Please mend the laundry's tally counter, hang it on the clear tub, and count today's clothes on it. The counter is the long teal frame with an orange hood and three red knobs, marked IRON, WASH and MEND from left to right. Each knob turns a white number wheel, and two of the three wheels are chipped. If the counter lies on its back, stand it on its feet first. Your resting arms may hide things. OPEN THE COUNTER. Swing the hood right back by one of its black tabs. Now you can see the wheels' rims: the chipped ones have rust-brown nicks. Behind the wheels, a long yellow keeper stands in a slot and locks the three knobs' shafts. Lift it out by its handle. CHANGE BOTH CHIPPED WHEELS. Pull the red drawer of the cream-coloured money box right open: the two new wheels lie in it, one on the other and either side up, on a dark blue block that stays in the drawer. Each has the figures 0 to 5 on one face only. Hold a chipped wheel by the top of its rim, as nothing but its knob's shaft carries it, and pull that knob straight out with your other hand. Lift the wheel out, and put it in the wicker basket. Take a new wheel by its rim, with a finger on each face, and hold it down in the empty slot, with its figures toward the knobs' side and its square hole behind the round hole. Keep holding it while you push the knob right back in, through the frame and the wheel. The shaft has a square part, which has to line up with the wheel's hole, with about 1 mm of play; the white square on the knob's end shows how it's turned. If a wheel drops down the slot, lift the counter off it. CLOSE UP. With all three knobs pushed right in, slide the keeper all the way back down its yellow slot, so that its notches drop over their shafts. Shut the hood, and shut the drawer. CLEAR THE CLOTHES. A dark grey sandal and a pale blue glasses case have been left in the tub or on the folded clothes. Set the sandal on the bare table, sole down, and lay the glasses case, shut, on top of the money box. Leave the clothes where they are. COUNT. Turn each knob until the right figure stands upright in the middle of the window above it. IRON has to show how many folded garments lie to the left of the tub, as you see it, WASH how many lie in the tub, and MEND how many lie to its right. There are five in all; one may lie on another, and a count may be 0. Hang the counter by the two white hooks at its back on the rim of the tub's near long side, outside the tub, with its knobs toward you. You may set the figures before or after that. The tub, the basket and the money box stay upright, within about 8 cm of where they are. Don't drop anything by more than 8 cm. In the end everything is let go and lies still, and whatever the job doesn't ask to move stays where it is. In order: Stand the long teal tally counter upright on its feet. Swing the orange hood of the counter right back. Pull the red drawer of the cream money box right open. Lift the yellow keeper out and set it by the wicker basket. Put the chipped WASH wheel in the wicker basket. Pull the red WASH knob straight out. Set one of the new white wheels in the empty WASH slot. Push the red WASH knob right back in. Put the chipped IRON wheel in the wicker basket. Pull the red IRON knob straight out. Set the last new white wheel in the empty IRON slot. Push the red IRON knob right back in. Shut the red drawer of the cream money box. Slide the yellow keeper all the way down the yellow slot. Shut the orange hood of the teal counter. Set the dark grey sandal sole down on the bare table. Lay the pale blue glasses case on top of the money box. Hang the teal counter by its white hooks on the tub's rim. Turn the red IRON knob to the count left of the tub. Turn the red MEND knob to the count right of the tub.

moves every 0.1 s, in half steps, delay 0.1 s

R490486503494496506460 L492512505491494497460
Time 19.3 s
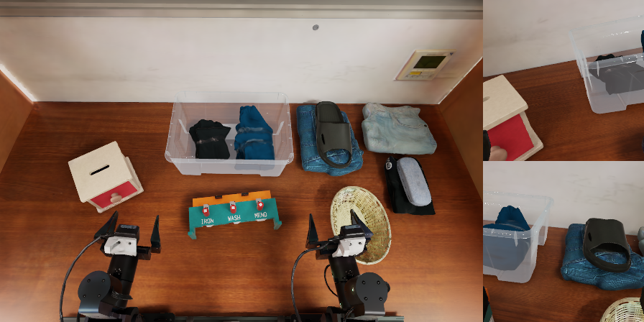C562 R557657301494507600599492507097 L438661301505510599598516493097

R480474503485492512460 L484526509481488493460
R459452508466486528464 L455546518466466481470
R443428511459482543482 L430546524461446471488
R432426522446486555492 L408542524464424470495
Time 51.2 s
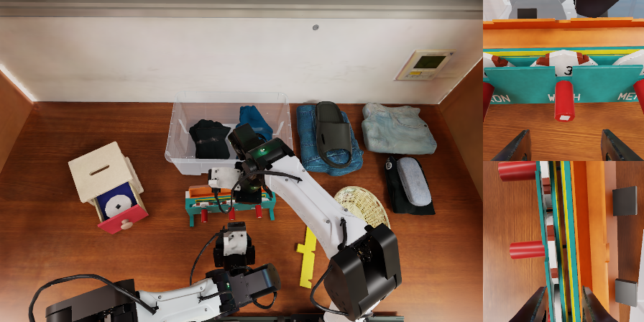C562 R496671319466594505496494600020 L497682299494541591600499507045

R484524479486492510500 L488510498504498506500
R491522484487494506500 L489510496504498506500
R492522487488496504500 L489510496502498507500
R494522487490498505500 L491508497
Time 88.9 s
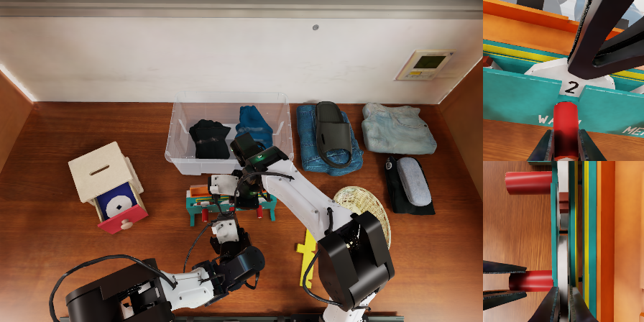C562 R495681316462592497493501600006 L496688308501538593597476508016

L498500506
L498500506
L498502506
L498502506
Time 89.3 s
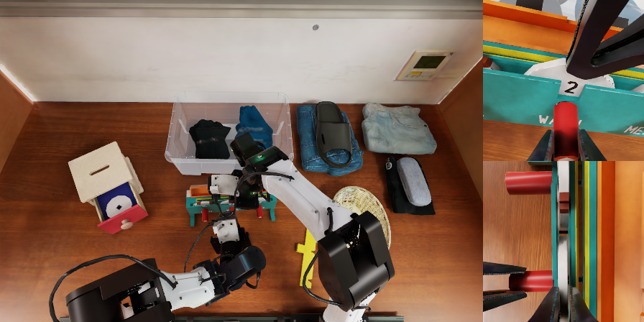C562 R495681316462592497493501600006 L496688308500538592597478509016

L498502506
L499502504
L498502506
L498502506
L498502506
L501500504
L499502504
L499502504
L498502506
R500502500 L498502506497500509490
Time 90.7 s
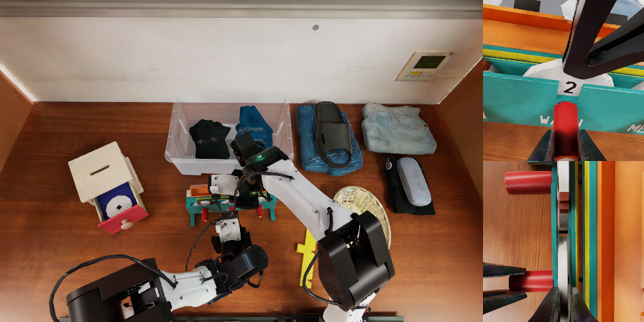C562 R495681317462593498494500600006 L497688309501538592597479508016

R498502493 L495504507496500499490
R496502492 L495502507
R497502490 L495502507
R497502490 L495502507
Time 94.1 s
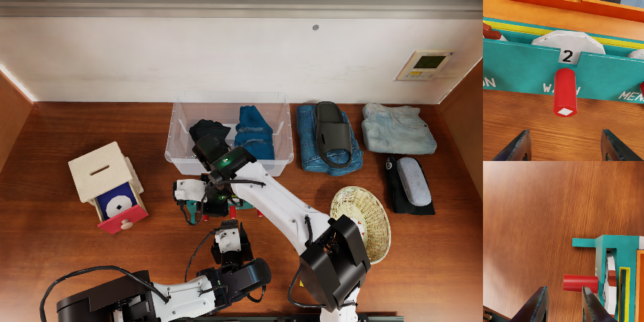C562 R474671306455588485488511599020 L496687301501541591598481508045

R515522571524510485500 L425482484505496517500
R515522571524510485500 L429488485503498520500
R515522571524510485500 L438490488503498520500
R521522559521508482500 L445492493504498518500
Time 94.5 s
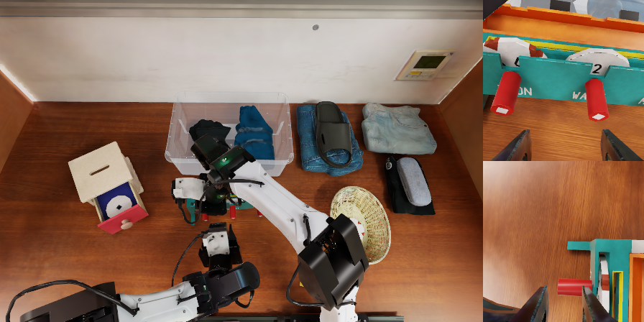C562 R472672309454588488489508599020 L488684299499541591599487508045

R524520545517508483500 L451496493504498518500
R523514536516506486500 L456498493502498518500
R520508526512504490500 L458500493502498518500
R514506516508502490500 L460500494503498514500
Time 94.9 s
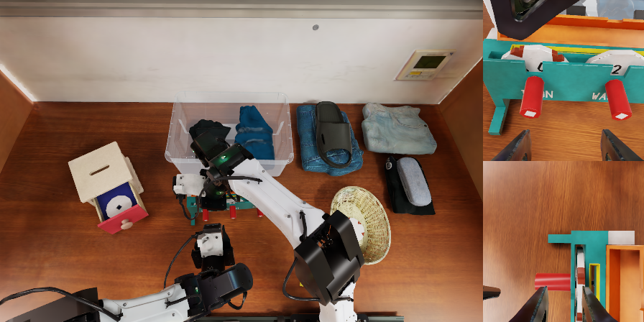C562 R474674314458591494492503600020 L484683298496541591599493507045

R507504509505500493500 L462500495503498514500
R503502503 L460502494503498516500
R503502497 L466500494503498514500
R502502494 L472500496502496511500
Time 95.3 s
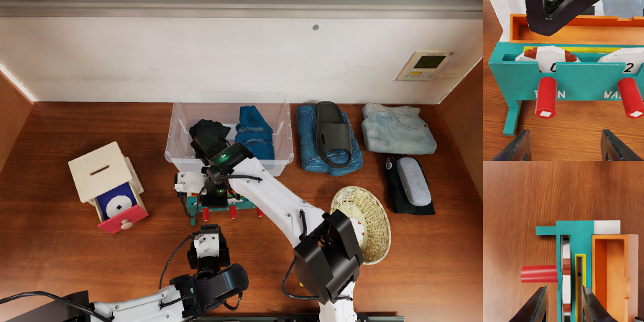C562 R475674315460592497493500600020 L481683298495541591600497506045

R500500494 L476500496503496510500
R499500496 L480498497504496506500
L484496498506496502500
L484498498
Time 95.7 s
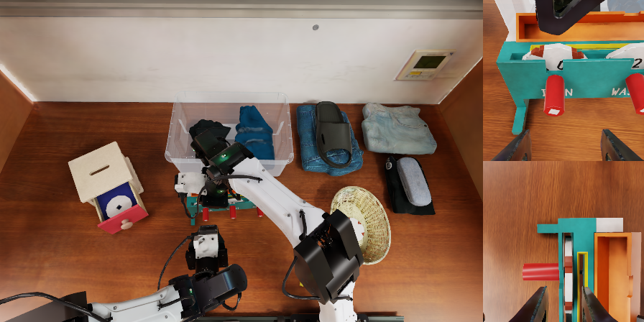C562 R475674315461592497492501600020 L480684297494541591600500507045

L485500499
L490500498
L496498501
hold
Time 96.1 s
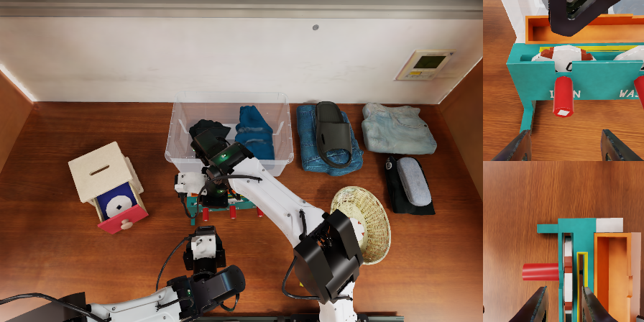C562 R475674315461592497492501600020 L478683297492539592600501508045

hold
hold
hold
R501508498 L490510503498500493500
R501516498 L481520506498498487500
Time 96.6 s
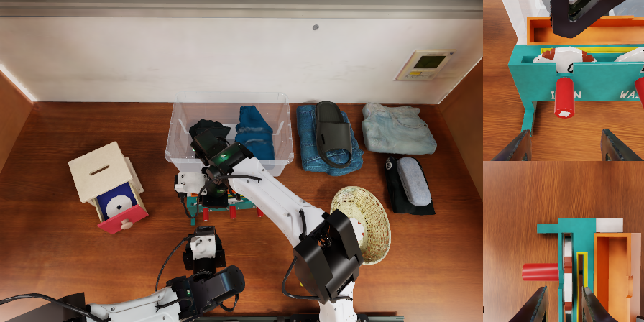C562 R475674315461592497492501600020 L477683298492539592600499509045

R503524499 L482530508496500475500
R503532497 L490534509495504466500
R506540494 L502534513495506460500
R508542496 L507536517495508462500
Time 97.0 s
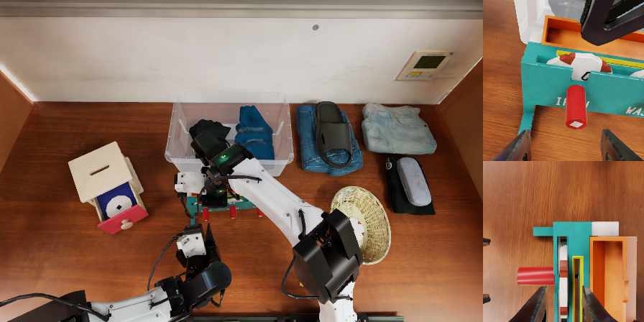C562 R475676316460592498492499600020 L474685301498535594596475512045

R508538496496500501500 L510536519491510478500
R507534498 L514532516491512490500
R508530496 L516522514493512495500
R508526496 L514520507492510499500
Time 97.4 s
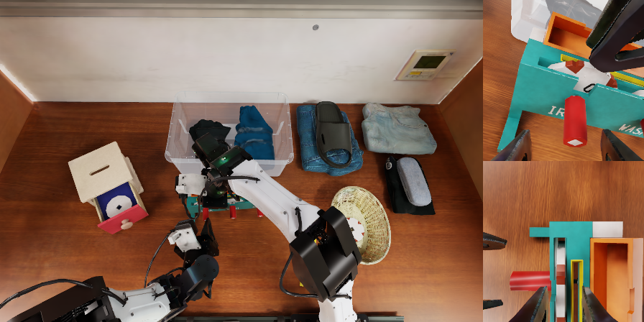C562 R474679317459591498492499600020 L475686305503534594592462511045

R508524495 L512520507492510504500
R508522495 L513516511493510502500
R508520495 L516514514495510502500
R508520495 L518512515496510501500
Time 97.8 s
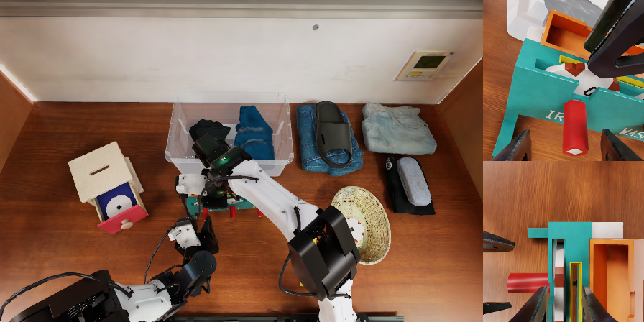C562 R474679317459591497492499600020 L474687306504536593592462510045

R508520495 L520510509496510501500
R508514496 L519508507496508501500
R503506497 L519506505496508499500
L518504504498506499500
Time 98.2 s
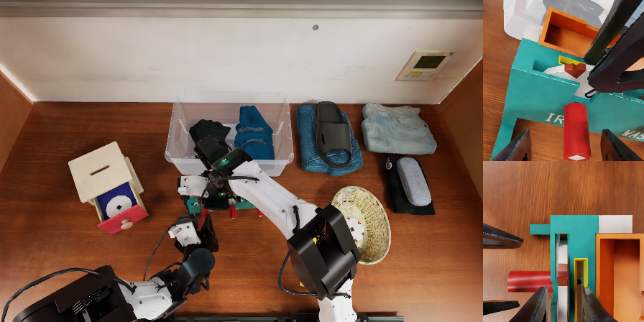C562 R475681316460592496492501600020 L474688307506536593593463509045

L518504504498506499500
L516506504498506499500
L516502504
L511500504
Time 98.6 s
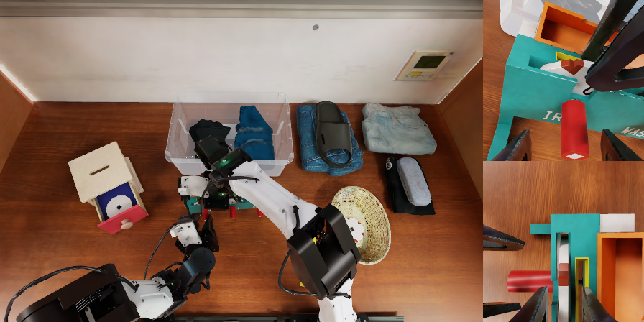C562 R475682316460591496492501600020 L476689307507537593593463507045

L508498503
hold
hold
hold
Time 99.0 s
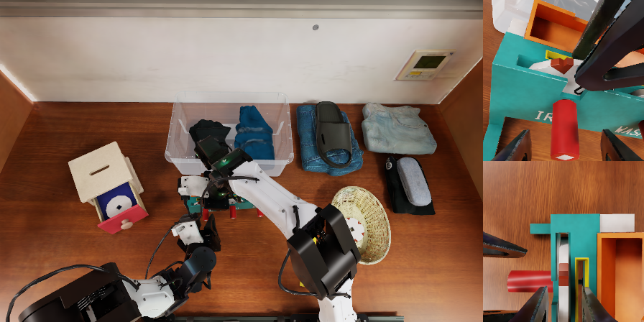C562 R475682316460591496492501600020 L477689308508537592593463507045

hold
R500500500502500501480 L500500500500500500462
R500500500502500501480 L500500500500500500462
R501498498502500501495 L498500499499500502483
R501498498500500500495 L500500500500500500492
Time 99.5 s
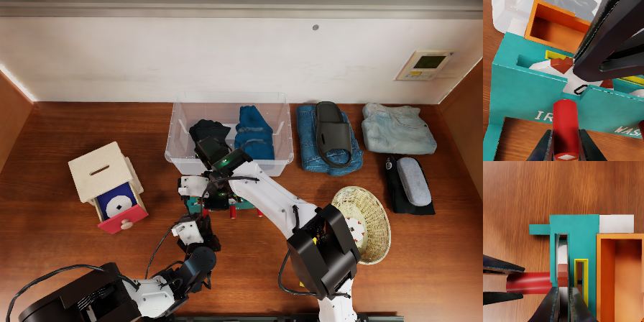C562 R475682316459591496492501600006 L477689308508537592593463507016

R503498499500500500495 L500500500500500500492
L500500500500500500492
R501496498 L499500496
R501494498 L499502491
R503494499 L501502485
R500494500 L498502482
R500494500 L499502478
R502494501 L501502475
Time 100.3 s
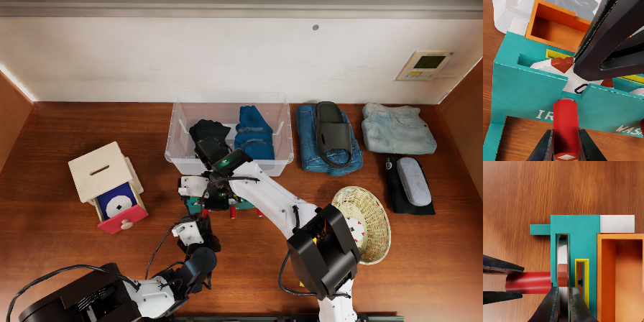C562 R475682316459591496492501600006 L477689307507537593593464507016

R502494501 L501502473
R502494501 L497500473
R502494501 L497500473
R499494502 L499500472
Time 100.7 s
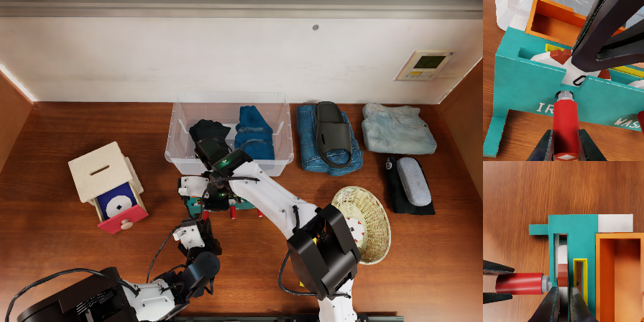C562 R475682316459591496492501600006 L477689304507537593593465507016

R499494502 L499500478
R499494502 L497500484
R499494502 L496500488
R499494502 L494500487
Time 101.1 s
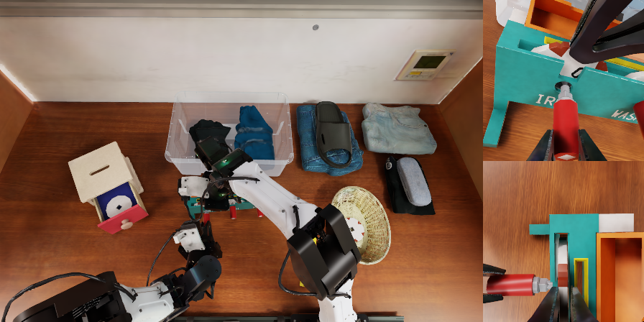C562 R475682316460591496492501600006 L477689303507537592593464507016

R499494504 L494500487
R499494504 L494500487
R499494504 L495500492
R499494504 L495500496
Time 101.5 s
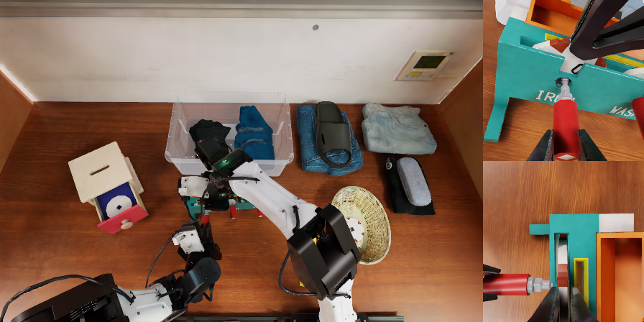C562 R475682316460591496492501600006 L477689302509537592593463506016

R499494504 L494500498
R499494504
R499494504
R499494504
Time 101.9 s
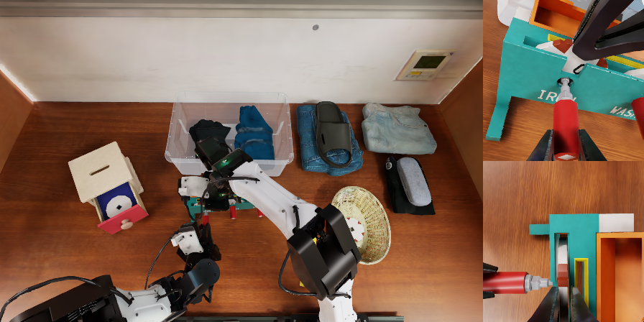C562 R475682316460591496492501600006 L477689302508537593592463507016

R499494504
R499494504
R499496502
hold
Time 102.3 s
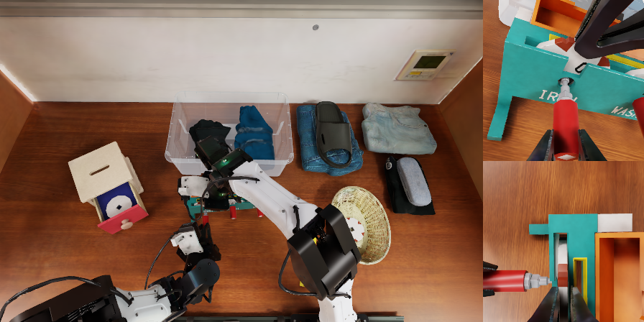C562 R475682316460591496492501600006 L477689302508537593593463507016

hold
L507500488
L511496474499504497490
L512502472501500504490
L506510477500496511490
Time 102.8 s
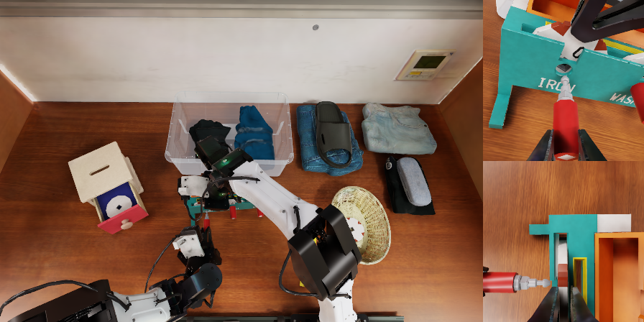C562 R475681316459591496492501600006 L478689298510539592594466504016

R499502502 L497526486500494523490
L495528496500492530490
R497490503502500501495 L486530503499492538490
R497480503 L478528507500494540490
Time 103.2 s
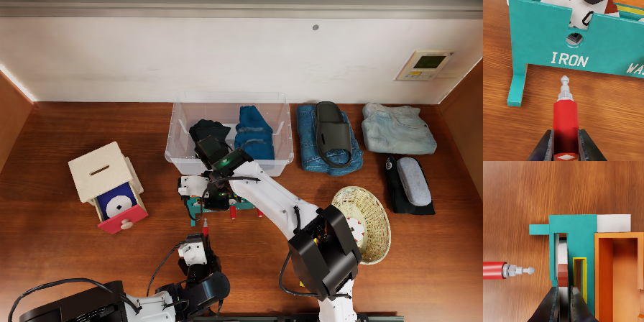C562 R475681316459591496492501600006 L475696295500542591599484507016

R494460504504500501495 L480526510502496535490
R494446504 L484526509502498530490
R494438504 L494520511502498518490
R494436504 L503518510503500510490
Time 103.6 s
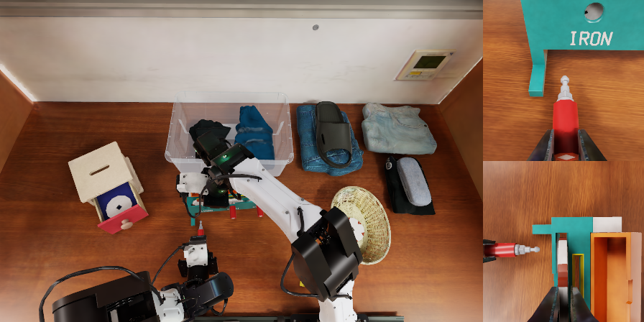C562 R475674316460591496492500600006 L472701294494542590600499507016

R494436504503500503495 L505510510
R494438504 L501508509502498507490
R507434505504504501495 L500502506
R519430505501506498495 L500502506
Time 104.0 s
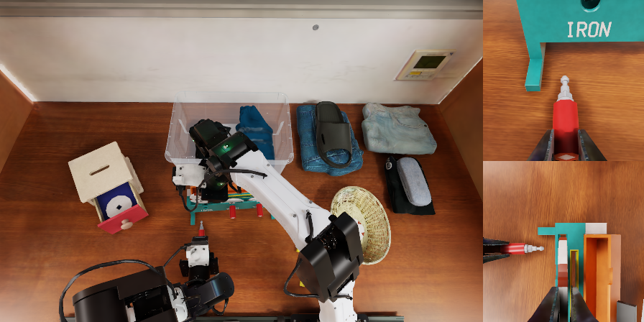C562 R475663317459591498492499600006 L473702295494542591600500507016

R574458520502522488495 L502500507501498503520
R620484543509538482495 L502500507501498503520
R661510549510552474495 L505498508503498499514
R675528544510558467495 L507496509503498497500
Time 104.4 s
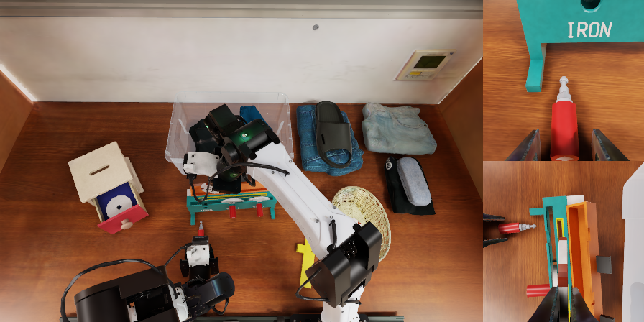C562 R491655322464593508507494600006 L473702295493541591600501507034

R676534532510560465495 L511472506503500492500
R680536520509560463495 L512450502503500491500
R683536506509562463495 L515418501505500487500
R684534496509564463495 L519402500506500483500
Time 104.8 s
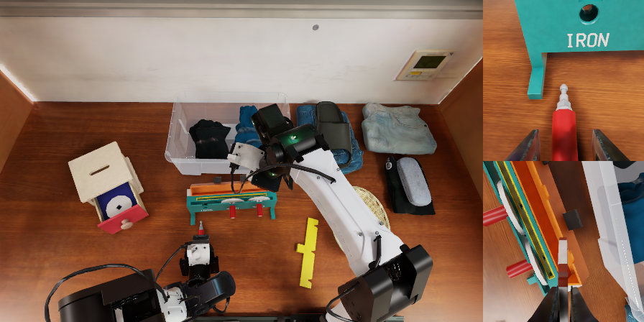C562 R520657326484596524536483592006 L473697295492541591600503507034

R682536479509564463495 L513390505507494481500
R682536468507564462495 L508386507506490483500
R680536450508564460495 L479402548486478493540
R677536440506566460495 L449418588467464503540
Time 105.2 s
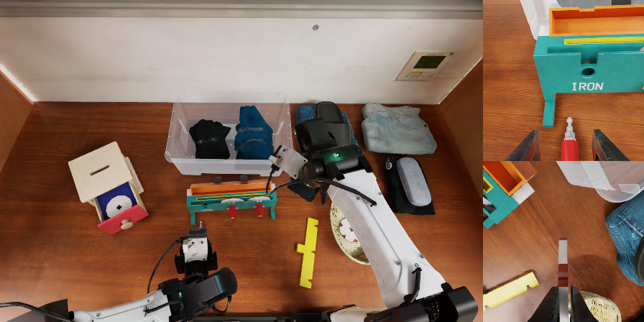C562 R549659322509594532559469574006 L471680297486542589599505513055

R671536421504566459495 L418446604447462504526
R669536410505568457495 L406468600434470500508
R641558410502560460495 L391488578427478491500
R615578418498550465495 L388496564426482480500
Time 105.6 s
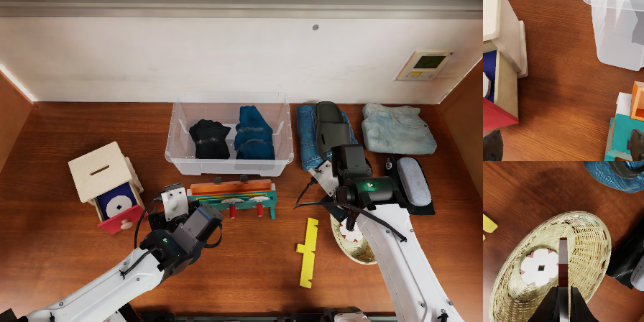C562 R576664308540587530574451546006 L446670315457568559589521541081

R574606444492534474495 L383496541434486464500
R543620462492522482495 L382496527442486454500
R522608480493512489495 L387494506455490443500
R516596486494508494495 L393492495464490436500
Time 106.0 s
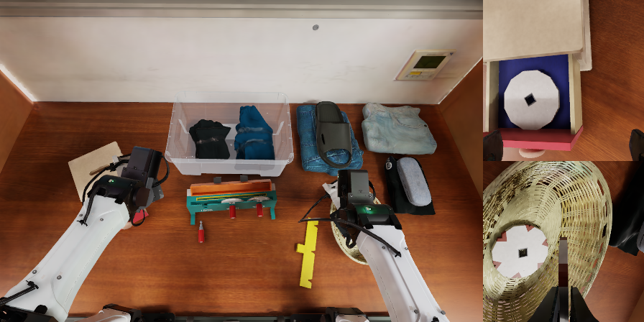C562 R582677306548583529574444537006 L422669318461588527584521551081

R511568487491508495495 L429510489469496438500
R509546480489506496495 L462526495475502440500
R509534480489506496530 L504544501480510450500
R509530482491506497530 L521550506483512458500
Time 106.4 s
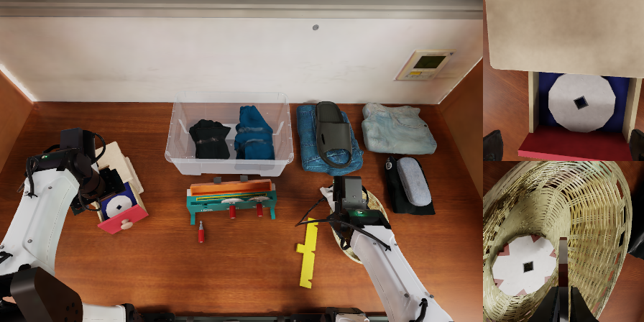C562 R583682306549582529574443536015 L408672315485599507583509555081

R508530484491506497519 L529530508491510471500
R507530486492506497500 L520512509499506480500
R506498494497504497500 L514496509504502489500
R506466500499504497500 L509494510503500491500
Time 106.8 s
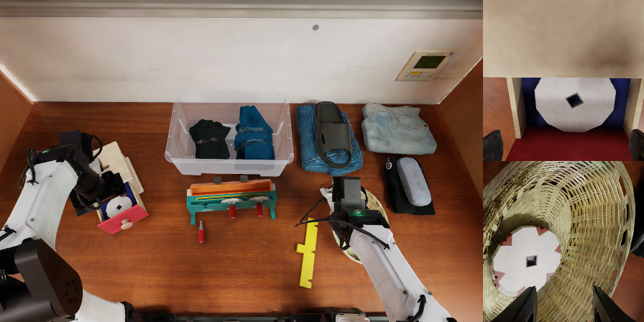C562 R583683305550582527574443537034 L410677315494600502586504551081

R504422499 L510494508503500491500
R505380510505504498500 L508496507503500492500
R505386508507504498500 L507498505502500494500
R504414499503502499500 L503500503
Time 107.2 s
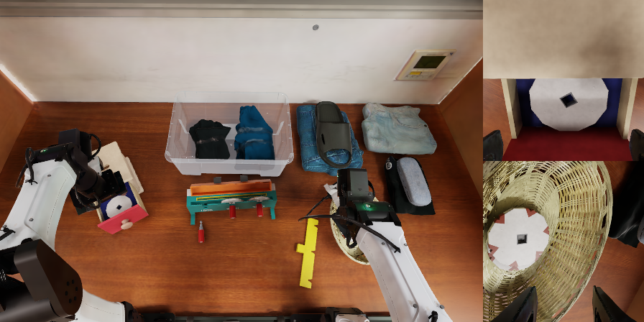C562 R584668305550582526574443537034 L411676316496600503586502551081

R504458495
R504480499
R504492501
R502494501
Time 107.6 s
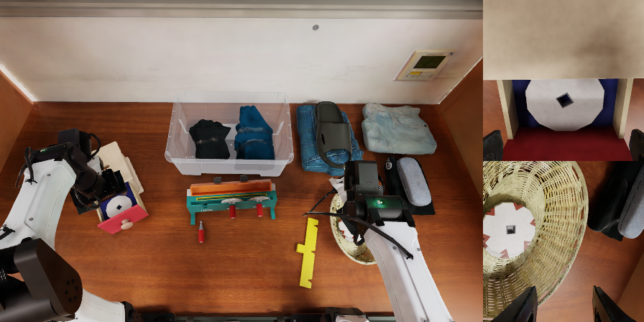C562 R584664304551583525574444537034 L411676316497600504586500551081

R502494501
R502494501
R501494503
R502496501
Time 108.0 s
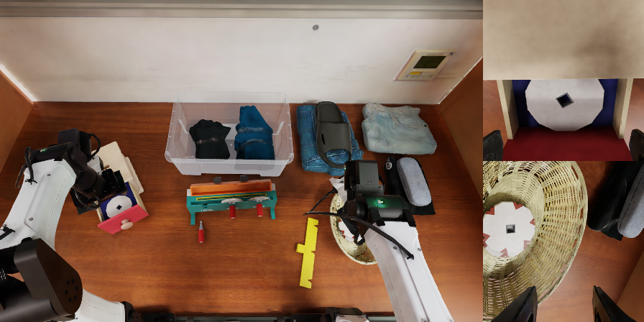C562 R584663304551583525574444537034 L411676316497600504586500551081

hold
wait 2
L502514494
L503528491498500499500
L505530485
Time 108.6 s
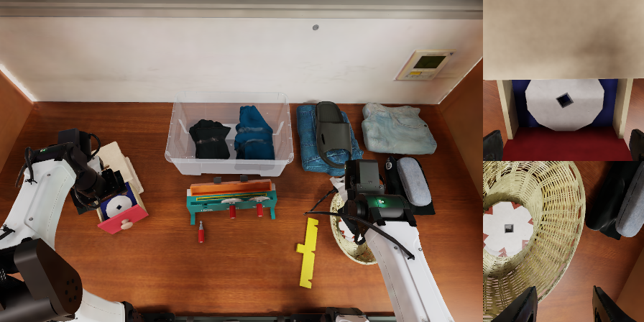C562 R584663304551582525573443537034 L411677316497600504586500551081

L505534485
L504534489
L504536489
L503534486
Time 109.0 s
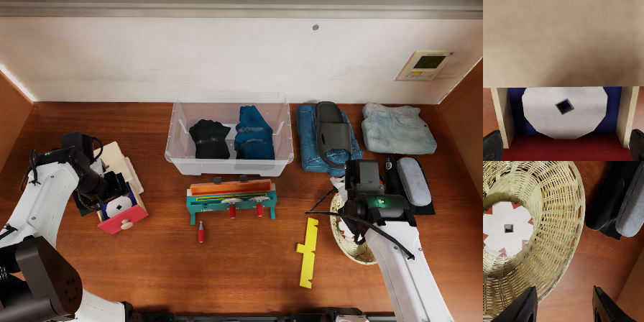C562 R584663304551582525574443537034 L412680316497600504586500551081

L502534488
L503532491
L503532492498500499500
L503528491
